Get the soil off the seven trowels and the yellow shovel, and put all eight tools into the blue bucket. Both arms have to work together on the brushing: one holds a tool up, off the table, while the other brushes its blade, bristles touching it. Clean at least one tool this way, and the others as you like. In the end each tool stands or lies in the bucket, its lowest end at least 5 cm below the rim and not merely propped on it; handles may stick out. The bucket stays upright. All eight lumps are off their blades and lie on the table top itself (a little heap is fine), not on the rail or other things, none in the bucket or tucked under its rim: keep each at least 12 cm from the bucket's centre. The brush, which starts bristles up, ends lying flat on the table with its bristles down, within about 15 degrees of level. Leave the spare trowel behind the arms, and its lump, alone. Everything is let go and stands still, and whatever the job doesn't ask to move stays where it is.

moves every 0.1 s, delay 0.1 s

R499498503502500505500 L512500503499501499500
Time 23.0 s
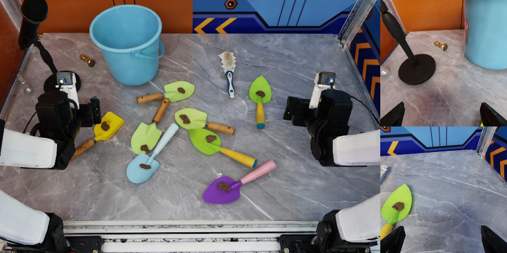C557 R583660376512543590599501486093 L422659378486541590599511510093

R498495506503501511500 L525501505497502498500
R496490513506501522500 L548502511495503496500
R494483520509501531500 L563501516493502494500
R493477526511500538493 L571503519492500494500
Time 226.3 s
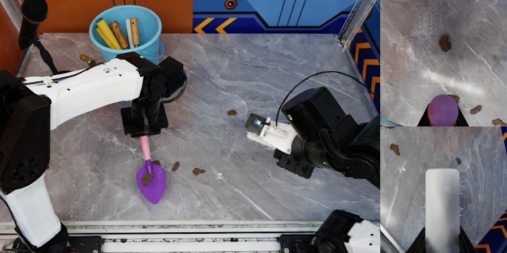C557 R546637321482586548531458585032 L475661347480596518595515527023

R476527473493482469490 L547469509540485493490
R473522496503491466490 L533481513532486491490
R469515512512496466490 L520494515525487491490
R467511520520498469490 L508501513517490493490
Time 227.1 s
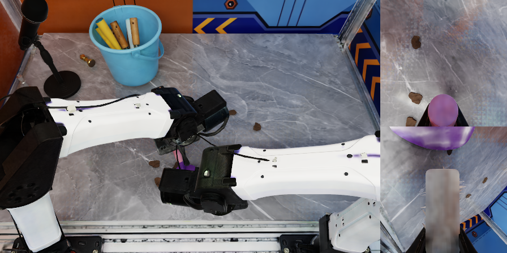C557 R523655317526580554479450584032 L488661348483587546592497540023

R503488510510500494490 L502495507506497499490
R506489507506500495490 L501494506506498499490
R506490506505500495490 L501495506506498500490
R506491505504500495490 L501495505505498500490
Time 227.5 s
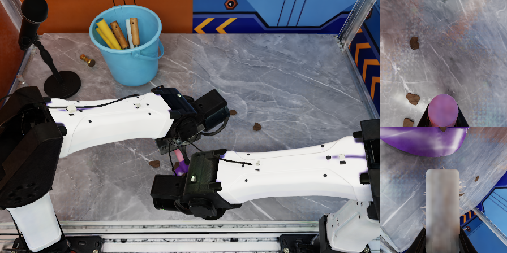C557 R522654319527576559478446581032 L488660349483586547591496541023

R506491505504500495490 L500496504504499500490
R505493504503500496490 L500497503503499500490
R504496502502501497490 L500498502
R503499501
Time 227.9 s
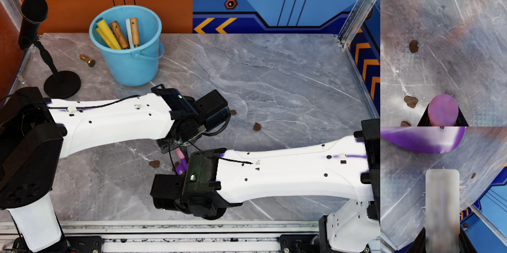C557 R523652320530574561476444579032 L488659350482585550591494542023

hold
hold
hold
hold
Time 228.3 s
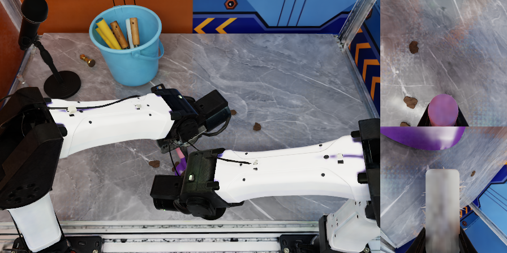C557 R524652320531573561476444579032 L488659350482584551591494542023

R485504496499499500490
R471508493499499499490
R455512489500499498490
R450515486
R454519490500501498490
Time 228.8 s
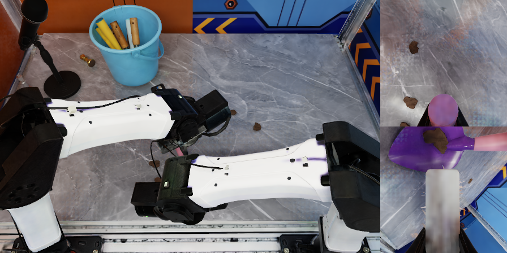C557 R510655318531572563473443578032 L488659350482584551591494542023

R461521495499502498490
R481521502499503498490
R496520506498502498490
R505512504
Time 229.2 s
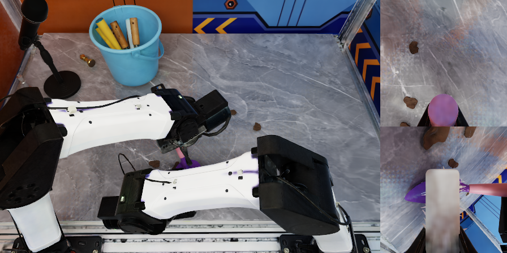C557 R500661317532571563473443578032 L488659350482584551591494542023

R504509504
R504507501
R503506500
R504506500
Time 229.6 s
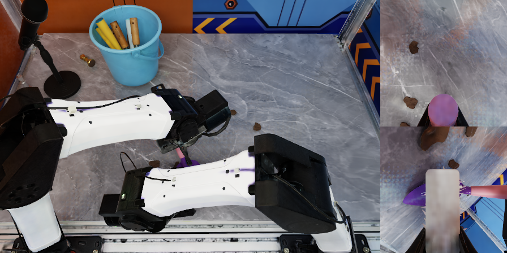C557 R500662318532571563474443578032 L488659350482584551591494542023

R504506500
R507507502
R510506504
R517504506
